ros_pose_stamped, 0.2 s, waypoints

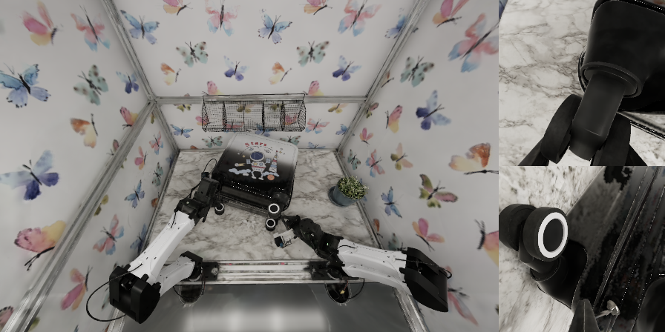R 204 -100 103, 72 51 -47, 31 37 88, 0. L 277 243 191, 65 7 -75, 10 -100 -1, 59. Camera -116 65 897, 63 0 -78, -1 -100 0
right_pose: {position: {x: 0.2038, y: -0.1001, z: 0.1029}, orientation: {x: 0.348, y: 0.783, z: 0.442, w: 0.264}}
right_gripper: {position: 0.0000}
left_pose: {position: {x: 0.2766, y: 0.2432, z: 0.1912}, orientation: {x: -0.935, y: -0.043, z: -0.351, w: 0.024}}
left_gripper: {position: 0.0594}

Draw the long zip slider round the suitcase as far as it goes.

right_pose: {position: {x: 0.2142, y: -0.0991, z: 0.1174}, orientation: {x: 0.378, y: 0.741, z: 0.463, w: 0.306}}
left_pose: {position: {x: 0.2766, y: 0.2394, z: 0.1924}, orientation: {x: -0.936, y: -0.031, z: -0.350, w: 0.015}}
left_gripper: {position: 0.0237}
